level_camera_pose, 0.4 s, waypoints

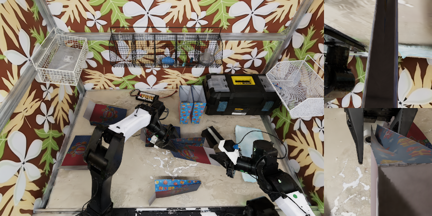R 203 675 297, -81 38 44, 47 0 88, 2. L 70 740 373, 74 55 -39, 38 14 92, 48. Camera 878, 0 78 62, 100 0 0
R551669324419538544547500588002 L518685343574555461538514592048

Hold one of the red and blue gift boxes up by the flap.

R551669324419538544547500588000 L519684344574558465538508592039
